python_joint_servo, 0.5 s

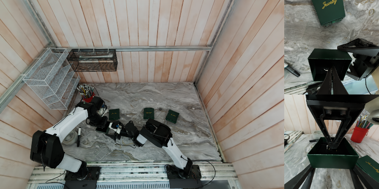R joints 56 130 53 71 -19 -8, 256 170 72, 25 96 -11, 96 -25 9, 79. L joints -17 88 67 -64 8 -8, 262 201 112, 3 -15 -99, -18 -97 14, 3. Camera -116 -65 913, 63 0 -78, -1 -100 -1
right.servo_j([0.977, 2.276, 0.932, 1.233, -0.335, -0.142])
right.gripper.move(0.079)
left.servo_j([-0.298, 1.542, 1.168, -1.117, 0.133, -0.133])
left.gripper.move(0.003)

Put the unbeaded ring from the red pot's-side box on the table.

right.servo_j([0.973, 2.280, 0.932, 1.230, -0.341, -0.145])
right.gripper.move(0.075)
left.servo_j([-0.296, 1.522, 1.186, -1.142, 0.133, -0.141])
left.gripper.move(0.000)
